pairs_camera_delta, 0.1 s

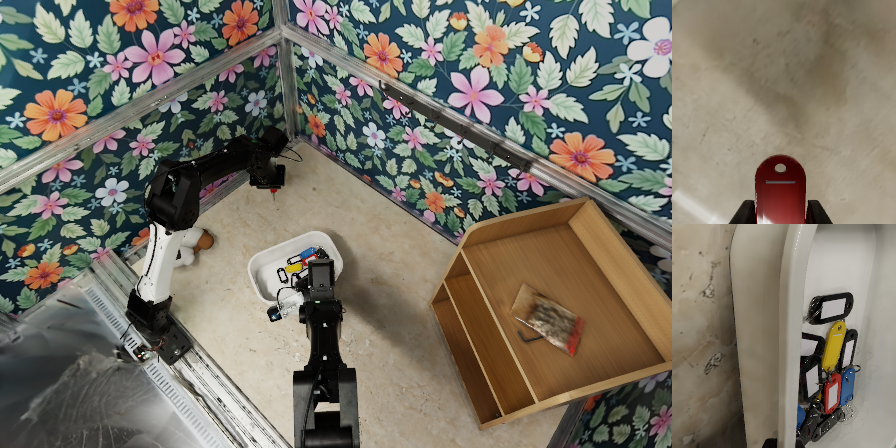R -74 172 1022, -27 -3 96, -34 -93 -13, 9. L -195 -119 1221, 6 27 96, 100 0 -6, 23. Camera 1010, 0 -56 -83

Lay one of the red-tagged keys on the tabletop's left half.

R: position x=+0 y=+0 z=+0 grip=-2 | L: position x=+10 y=-3 z=+50 rotation rx=+1.0 ry=+2.8 rz=+0.6 grip=-4
